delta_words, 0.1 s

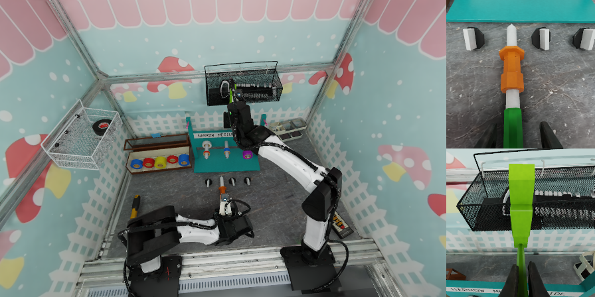R 39 467 593, -8 24 97, 100 3 8, 10. L -1 803 303, -1 60 80, 100 -2 3, 42. Camera 852, -1 77 64, 100 1 0

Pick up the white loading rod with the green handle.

R down 7 away 25 cw 1 tipright 2 close 10 L left 9 up 6 away 3 tipaway 2 ccw 3 tipleft 2 close 1
